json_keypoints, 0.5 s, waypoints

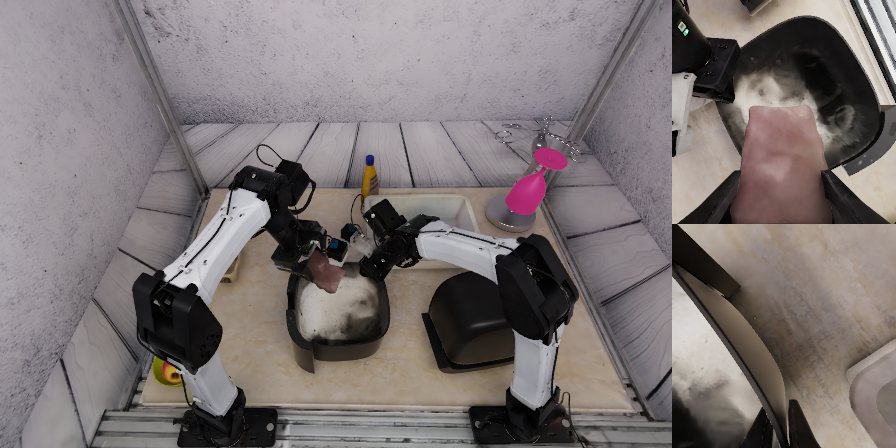R 338 -1 101, 21 40 -89, 82 -57 -6, 9. L 264 115 240, -5 -39 -92, -89 43 -13, 53. Camera -176 53 880, 65 2 -76, 0 -100 -3
{"right": {"points": [313.0, -48.8, 208.1, 326.3, 7.1, 101.7, 350.1, -9.5, 100.0]}, "left": {"points": [270.8, 161.9, 349.8, 231.9, 130.5, 234.8, 296.9, 99.2, 244.4]}}

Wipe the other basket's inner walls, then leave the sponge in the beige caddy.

{"right": {"points": [313.3, -46.5, 206.8, 330.4, 7.6, 100.6, 346.6, -4.1, 99.1]}, "left": {"points": [305.6, 188.2, 350.3, 298.8, 145.7, 237.1, 331.3, 145.5, 239.9]}}
